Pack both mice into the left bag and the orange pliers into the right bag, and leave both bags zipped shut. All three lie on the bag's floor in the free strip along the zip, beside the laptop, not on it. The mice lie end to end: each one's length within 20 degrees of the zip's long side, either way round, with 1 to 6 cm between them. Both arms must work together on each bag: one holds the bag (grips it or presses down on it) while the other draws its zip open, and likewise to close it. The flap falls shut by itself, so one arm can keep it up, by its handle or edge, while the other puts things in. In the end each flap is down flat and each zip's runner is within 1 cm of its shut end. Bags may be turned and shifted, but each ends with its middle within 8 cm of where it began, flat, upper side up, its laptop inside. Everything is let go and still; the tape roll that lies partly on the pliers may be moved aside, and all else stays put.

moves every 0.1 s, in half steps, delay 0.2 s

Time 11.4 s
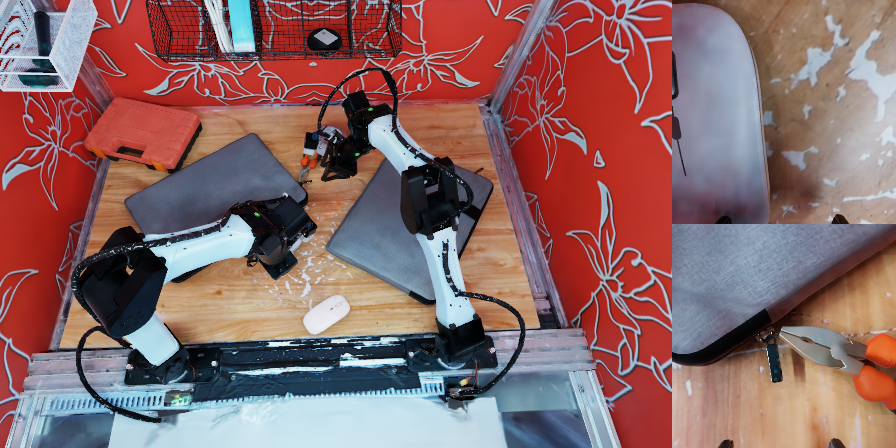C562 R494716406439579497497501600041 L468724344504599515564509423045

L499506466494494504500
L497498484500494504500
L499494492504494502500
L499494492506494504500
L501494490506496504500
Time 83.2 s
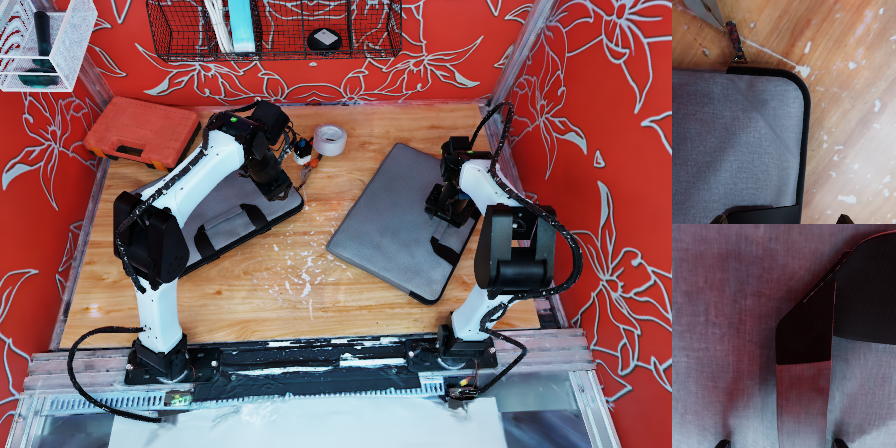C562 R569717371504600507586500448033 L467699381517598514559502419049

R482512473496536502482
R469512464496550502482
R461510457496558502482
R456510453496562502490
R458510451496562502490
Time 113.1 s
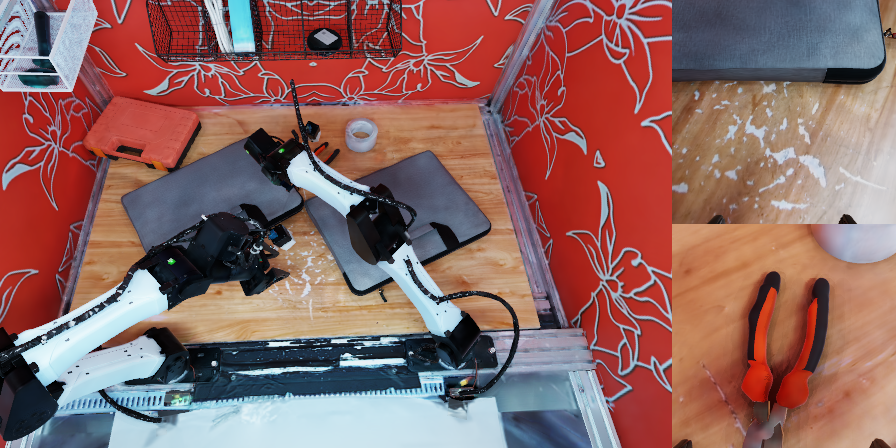C562 R484714411527571565589507456077 L473698333562572532546500411051

R514554551504504504500
R514536549504502504500
R507516542506500506500
R502514530504498504500
R495508518
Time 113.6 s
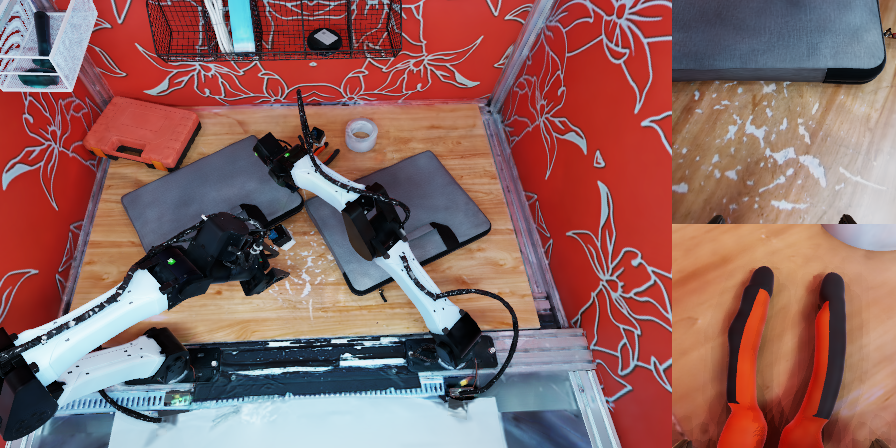C562 R487726418529571564587508452077 L473698333562572532546500411051

R493504511
R495504508
R494504506
R494504506
R496504506
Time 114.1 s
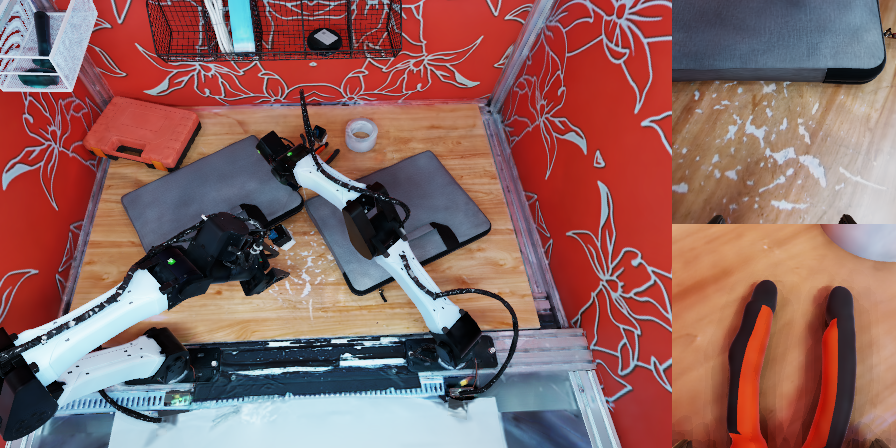C562 R488727421529570565587509452077 L473698333562572532546500411051

R496504504498498502493
R496504504498498502493
R498504502498500502486
R498504498498500502486
R498504496498500502486
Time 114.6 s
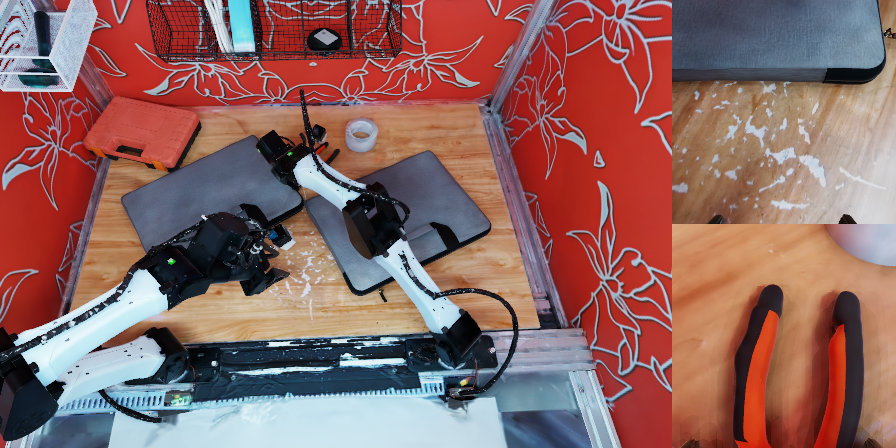C562 R487727422528570566588509453069 L473698333562572532546500411051

R498502496498500502486
R498502496498500502486
R498502496498500500486
R498502496498500500486
R498502496498500500493
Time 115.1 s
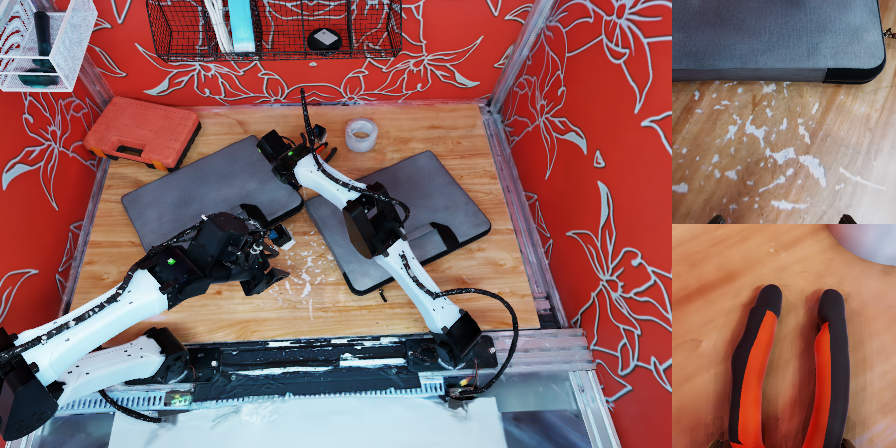C562 R487727422528570566588509453049 L473698333562572532546500411051

R498502496498500500493
R500502498498500500493
hold
hold
hold
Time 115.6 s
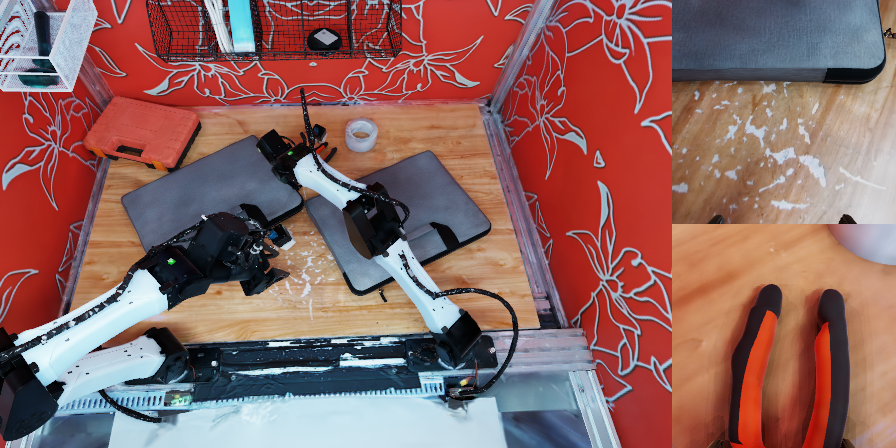C562 R487727422528570566588509453049 L473698333562572532546500411051

R507482487498500498490
R516462477496500496490
R516426475500500500490
R514392477504500506490
R519360483517504515490
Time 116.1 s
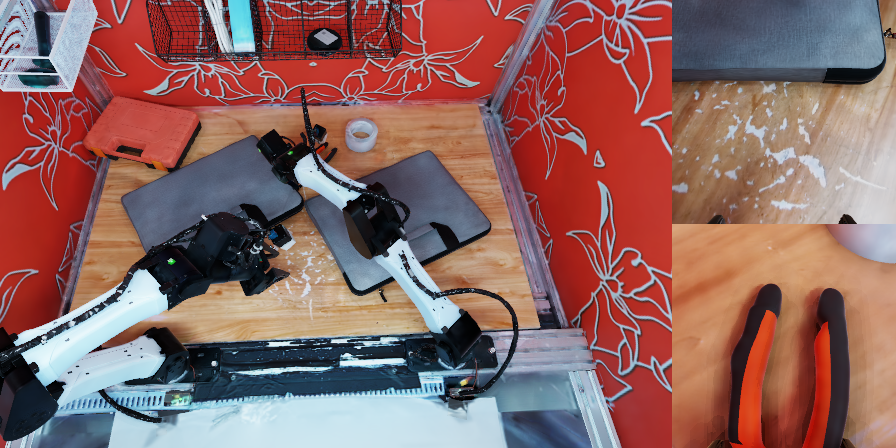C562 R488727421528571565588508453049 L473698333562572532546500411051

R521332492532508524490
R566338473536514525490
R601356456538518525490
R632382440538522523490
R644396445538524525490
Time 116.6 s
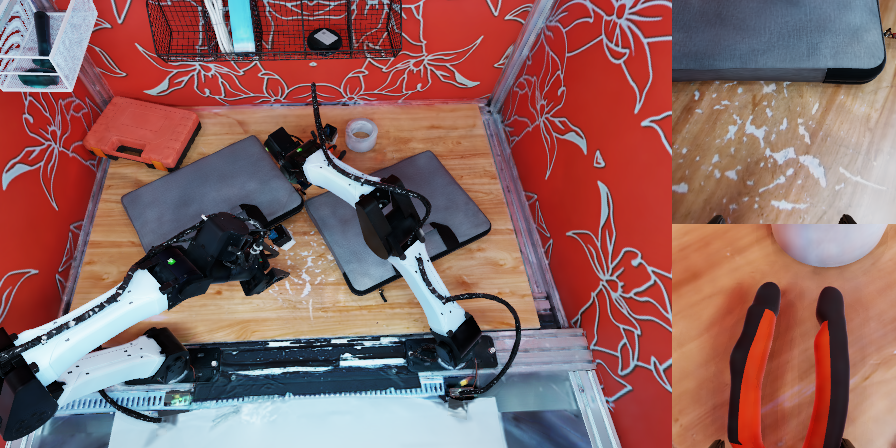C562 R496717411527574562587509451049 L473698333562572532546500411051

R645406449540524525490
R642408447542524525490
R636412446540522523490 L505492510504496496500
R634418444540520523490 L508484521507492491500
R640426439538520521490 L543488533507492491500
